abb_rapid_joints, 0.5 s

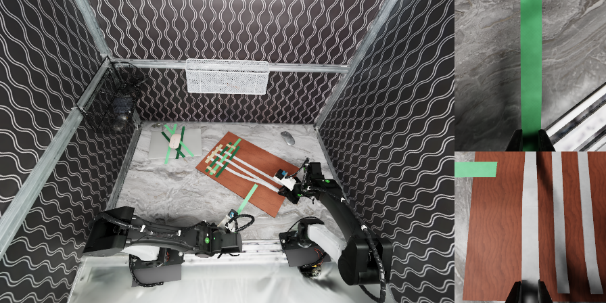R joints -5 52 31 -47 -28 -49, 195 -244 86, 36 44 -82, 75 -66 -1, 14. L joints -95 76 39 -32 -26 -48, 49 32 63, 40 -35 -85, -66 -75 0, 14. Camera -142 83 885, 59 -11 -80, -12 -99 4
T_ROB_R: MoveAbsJ [-5.2,51.7,30.8,-47.4,-27.8,-48.8], vmax, fine, tool0;
T_ROB_R: g_MoveTo 13.9;
T_ROB_L: MoveAbsJ [-95.3,76.0,38.9,-31.8,-25.7,-48.3], vmax, fine, tool0;
T_ROB_L: g_MoveTo 14.1;

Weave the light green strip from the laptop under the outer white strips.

T_ROB_R: MoveAbsJ [-4.7,51.8,32.0,-48.4,-27.5,-48.4], vmax, fine, tool0;
T_ROB_R: g_MoveTo 9.1;
T_ROB_L: MoveAbsJ [-95.8,75.9,40.2,-33.2,-27.6,-49.3], vmax, fine, tool0;
T_ROB_L: g_MoveTo 7.0;
